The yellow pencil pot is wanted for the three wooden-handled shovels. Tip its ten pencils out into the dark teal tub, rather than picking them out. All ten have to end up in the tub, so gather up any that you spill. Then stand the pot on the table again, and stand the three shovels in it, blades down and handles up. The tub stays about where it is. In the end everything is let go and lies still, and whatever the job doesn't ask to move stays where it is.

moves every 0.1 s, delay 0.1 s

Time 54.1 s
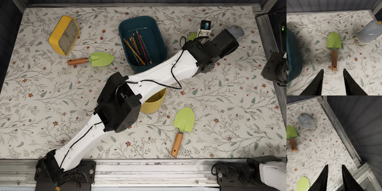C569 R596625318539583541585485449033 L549658356514574566599495484048

L502524497500501506500
L502521497500501505500
L502513497500501504500
L501502499
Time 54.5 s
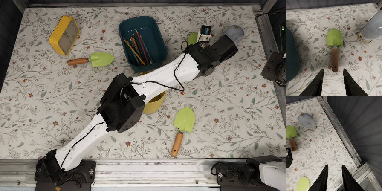C569 R596625318539583541585485449033 L549664355511575565599500483048

L500496501
L500494502
L500495502
L500496501
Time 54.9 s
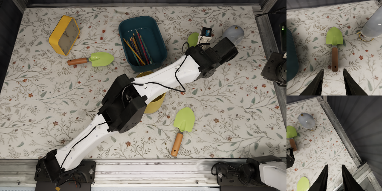C569 R596625318539583541585485449033 L549665355511575565599501483048

hold
hold
hold
L500504502
L501508504
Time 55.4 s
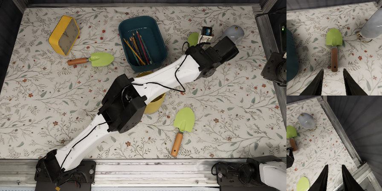C569 R596625318539583541585485449033 L550664355511575566599501483048

L503517508
L504526509499501500500
L504525507
L502522508
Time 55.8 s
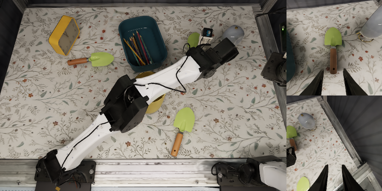C569 R596625318539583541585485449033 L551668356511575565598501482048

L502517509
L502516509
L502519507
L501519505
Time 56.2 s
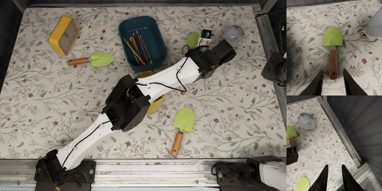C569 R596625318539583541585485449033 L551671358511574566598501482048

L502518504
L502516504
L502516505
L501515505
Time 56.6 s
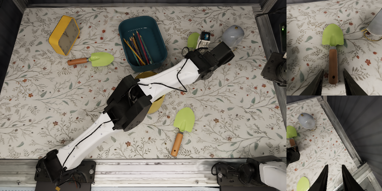C569 R596625318539583541585485449033 L551675359511574566598502482048

L501512504
L501509503
L501508502
L501508502
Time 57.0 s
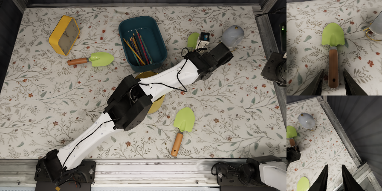C569 R596625318539583541585485449033 L551676359510574566598502482048

L501508502
L500508501
L499508500
L499507499
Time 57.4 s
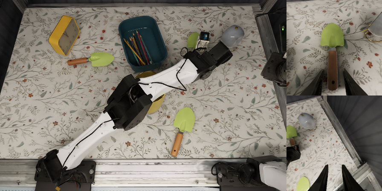C569 R596625318539583541585485449033 L552676360512574566598500482048

L499505499
L500502499
hold
hold
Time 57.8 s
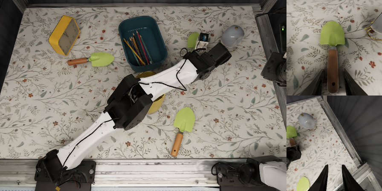C569 R596625318539583541585485449033 L552678360512575565598500482048

hold
hold
L500499500500500500467
L500499500500500500467
L500499500500500500481
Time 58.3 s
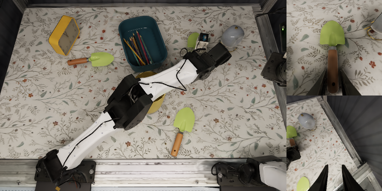C569 R596625318539583541585485449033 L552678360512575565598500482028

L500499500500500500493
L500499500500500500493
L500499500500500500493
L498488497498498497490
L496478495496497495490
L489458487491493490490
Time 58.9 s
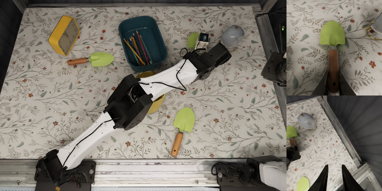C569 R596625318539583541585485449033 L552678360512575565598500482023

L483439480487490486490
L477424472484487483490
L483433480490490486490
L481433477490489485490
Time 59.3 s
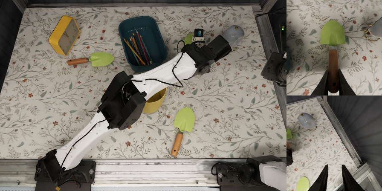C569 R596625318539583541585485449033 L547668355514581557599490491023

L478440471487488486490
L471440464484487486490
L468431462484485484490
L466427460484485483490
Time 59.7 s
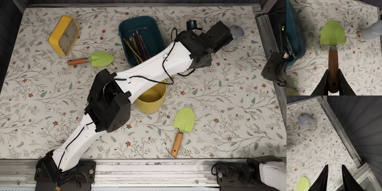C569 R596625318539583541585485449033 L542653347518586548598478503023

L465428459484484483490
L464433457483485483490
L462439455482485484490
L461443453482485485490
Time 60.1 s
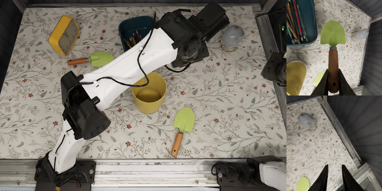C569 R596625318539583541585485449033 L533633337526588539591464520023

L460443452482485484490
L460443451482485484490
L460447450481485484490
L460451450481485484490
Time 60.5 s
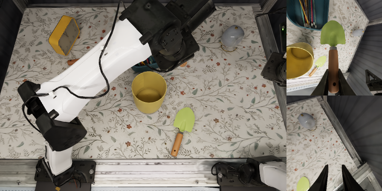C569 R596625318539583541585485449033 L523617324534589529581456538023

L462463452480486486490
L467472457481487488490
L474479464483489490490
L479486469485491491490
